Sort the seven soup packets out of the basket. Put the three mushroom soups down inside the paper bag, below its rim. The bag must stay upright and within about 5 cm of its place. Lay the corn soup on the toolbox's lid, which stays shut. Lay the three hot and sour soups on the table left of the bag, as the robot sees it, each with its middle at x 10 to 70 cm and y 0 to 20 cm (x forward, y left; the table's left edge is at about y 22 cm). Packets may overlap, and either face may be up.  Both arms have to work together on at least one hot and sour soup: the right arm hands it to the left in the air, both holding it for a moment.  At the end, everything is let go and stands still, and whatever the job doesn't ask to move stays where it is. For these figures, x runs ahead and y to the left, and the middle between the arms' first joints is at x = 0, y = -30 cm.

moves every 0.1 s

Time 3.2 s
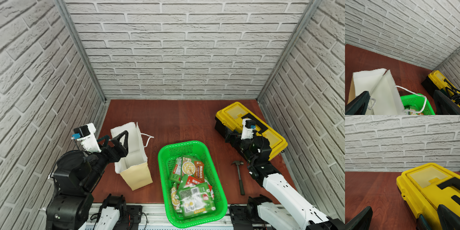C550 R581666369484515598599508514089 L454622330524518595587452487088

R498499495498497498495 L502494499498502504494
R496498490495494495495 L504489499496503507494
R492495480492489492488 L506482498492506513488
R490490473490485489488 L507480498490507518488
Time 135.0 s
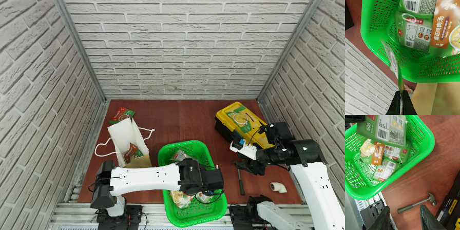C550 R571660320450584522543501591040 L519672318499581559441547434002

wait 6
L499496502500498496500
L498490502500496492500
L495481503499492486500
L492472505498489480500
L490465505497487476500
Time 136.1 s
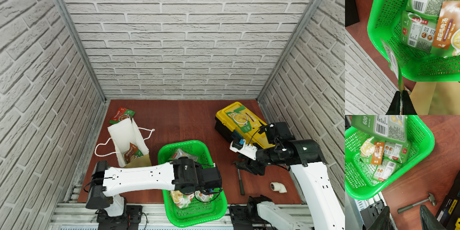C550 R571660320450584522543501591040 L517666318504580559450553431002

L490464506495486474500
L490465506494486474500
L490468505494487474500
L490468504494487474500
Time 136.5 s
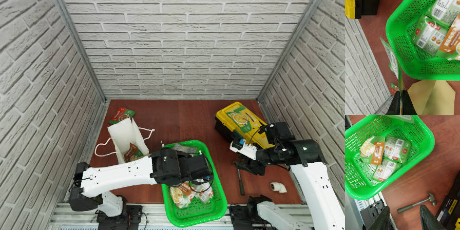C550 R571660320450584522543501591040 L513655320515579559474561425002

L491468503494487473500
L492466504494487472500
L493465505495487472500
L493465506495487472500
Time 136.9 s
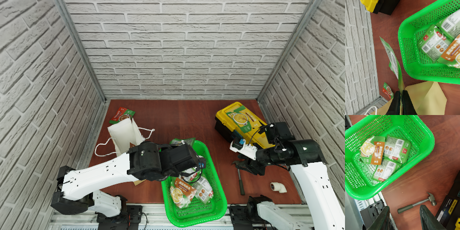C550 R571660320450584522543501591040 L508644322525576560499562422002

L494464506495488472500
L494465506495488471500
L494464506495488471500
L494464506495488470500
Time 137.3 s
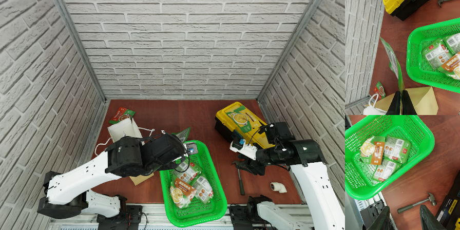C550 R571660320450584522543501591040 L504636324533571562521558421002

L494464507496488470500
L494464507496489470500
L493463508496489470500
L493463508496489469500
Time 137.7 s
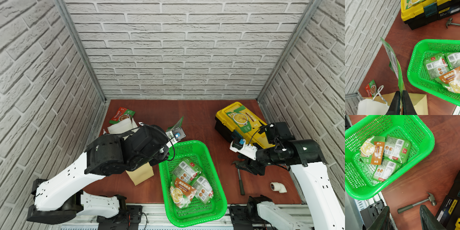C550 R571660320450584522543501591040 L498625327541563565548546425002

L492463507497489469500
L491464506497489469500
L490463507497489469500
L489463507497488470500
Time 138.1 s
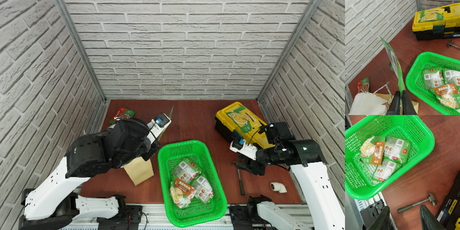C550 R571660320450584522543501591040 L491617329546555570568530433002

L488464507497488470500
L486467506497488471500
L483470506497487471500
L481472504497487472500
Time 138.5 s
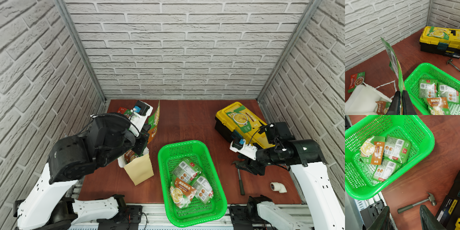C550 R571660320450584522543501591040 L483610331545547576583510445002

L481473504497486472500
L480476503496486473500
L479481502494485474500
L478487501493485476500
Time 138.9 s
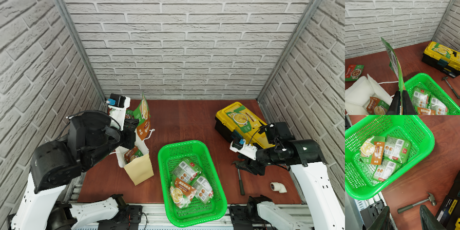C550 R571660320450584522543501591040 L474604332539541582592487463002

L478493499491486478500
L479499497490486479500
L480502495490487479500
L483507493489487480500
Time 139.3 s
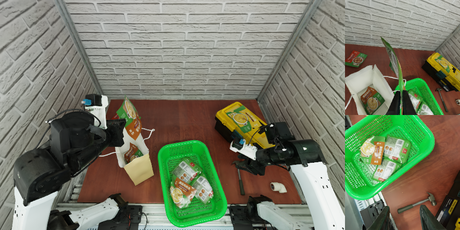C550 R571660320450584522543501591040 L463604331530542586593467484002

L484511493488487480500
L487513491487488480500
L490512491488489481500
L497509492491494485500
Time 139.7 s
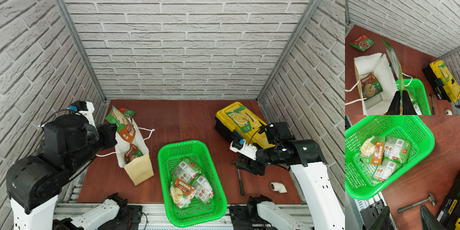C550 R571660320450584522543501591040 L456609329521549584587452506002

L501507493493497486500
L501506495495497487500
L502505495496497488500
L505505496496499490500
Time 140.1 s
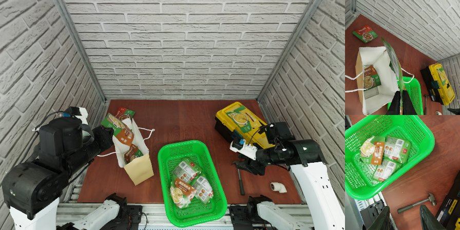C550 R571660320450584522543501591040 L453611326520552583581444516002

L505506499496500492500
L503506500496499492500
L503506500496499492500
L505506500497500492500
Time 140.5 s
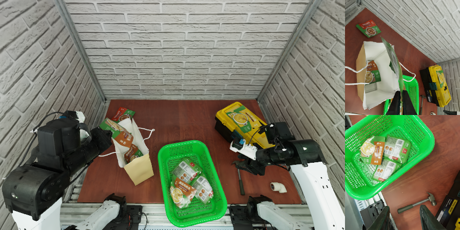C550 R571660320450584522543501591040 L452613325518555581576440524002

L508504500498502494500
L508502502500503496500
L508500503501503497500
L507499504501503498500
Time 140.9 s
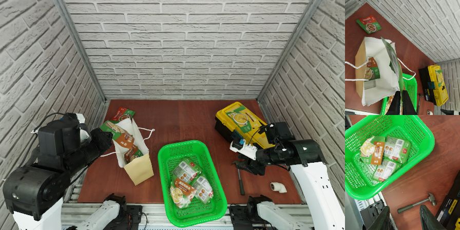C550 R571660320450584522543501591040 L452614324519557580574438527002

L506499504501503498500
L504498505
L504498504502503499500
L504498504502503500500
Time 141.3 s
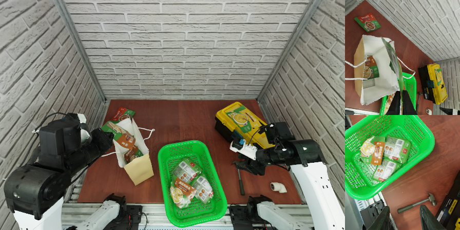C550 R571660320450584522543501591040 L453615324520557579573437526002

L503497504502502500500
L503495502503502500500
L501496502
L501497501
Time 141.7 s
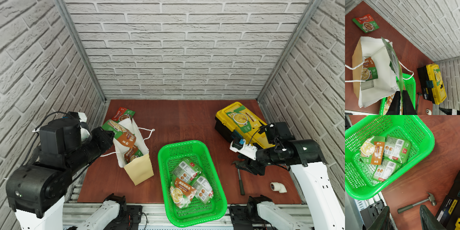C550 R571660320450584522543501591040 L453614325521556580574437524002

hold
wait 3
L498507505496498501500
L497513511493496502500
L497527518488495507500
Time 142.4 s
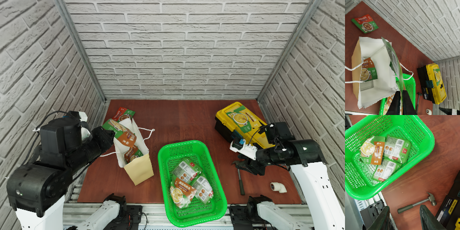C550 R571660320450584522543501591040 L454615326521557579574438525002

L497539523485495511500
L495536520486494511500
L493536518486494512500
L493535516486495513500
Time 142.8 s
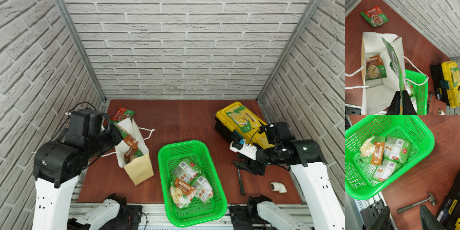C550 R571660320450584522543501591040 L455626333514570570580451534002

L494529511488496511500
L495533511485498512500
L495538509483500512500
L495532505485500510500
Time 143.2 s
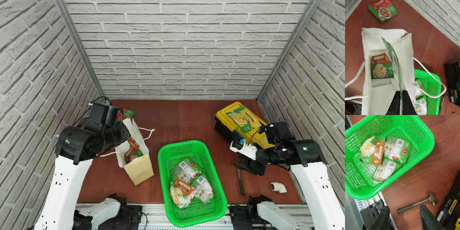C550 R571660320450584522543501591040 L456635338508579560584462539002

L495534502484501511500
L495535501484502512500
L495542500481504513500
L495545500480505513500
